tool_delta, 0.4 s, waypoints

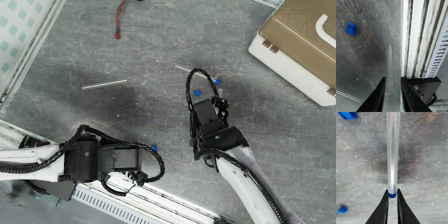R 115 716 42, 6 99 12, 95 -2 -31, 14. L -163 685 -21, -3 100 -3, -45 -4 -89, 33. Camera 751, 0 99 17, 100 0 0

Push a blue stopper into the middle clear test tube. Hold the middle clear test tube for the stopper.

R497504517500501509486 L498495498504500499501
